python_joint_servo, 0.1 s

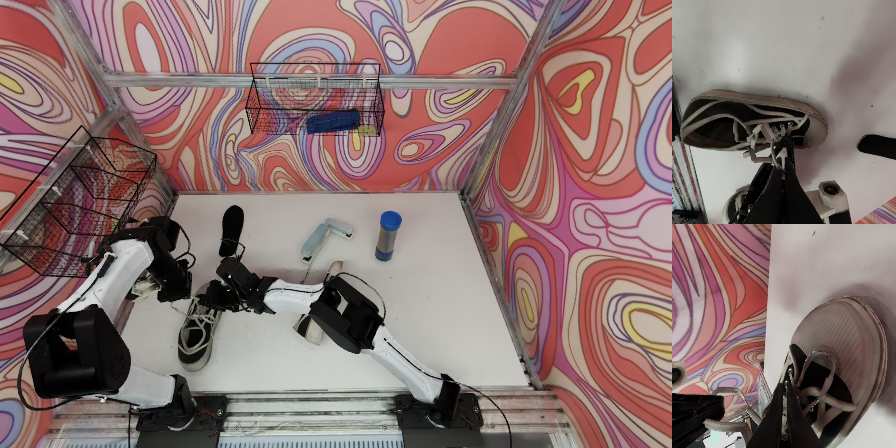R joints 61 145 109 5 -22 68, 263 309 63, 5 88 -48, 13 -48 -87, 3. L joints 6 87 68 -71 0 -99, 253 332 124, 0 0 -100, 96 27 0, 2. Camera -118 -57 873, 63 -1 -78, -1 -100 0
right.servo_j([1.059, 2.526, 1.897, 0.092, -0.388, 1.190])
right.gripper.move(0.003)
left.servo_j([0.101, 1.511, 1.183, -1.244, -0.007, -1.734])
left.gripper.move(0.002)

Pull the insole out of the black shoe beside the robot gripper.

right.servo_j([1.058, 2.525, 1.898, 0.096, -0.386, 1.188])
left.servo_j([0.141, 1.553, 1.097, -1.174, -0.010, -1.618])
left.gripper.move(0.000)
